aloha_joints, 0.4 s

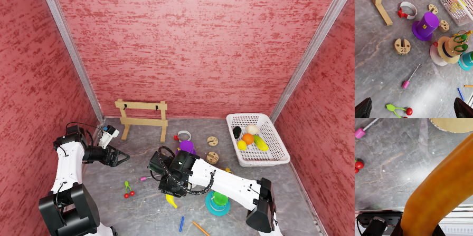R joints 64 120 119 -80 -2 76, 183 91 171, 4 16 -99, -20 -97 -16, 23. L joints 25 91 80 -73 50 48, 322 311 222, 39 -66 -65, -55 -73 41, 91. Camera -97 72 888, 69 0 -72, 1 -100 2
[0.439, 1.580, 1.395, -1.265, 0.871, 0.846, 1.00, 1.121, 2.088, 2.075, -1.397, -0.032, 1.331, 0.25]

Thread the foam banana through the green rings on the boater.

[0.439, 1.580, 1.395, -1.265, 0.871, 0.846, 1.00, 1.188, 2.266, 2.298, -1.460, -0.033, 1.297, 0.14]
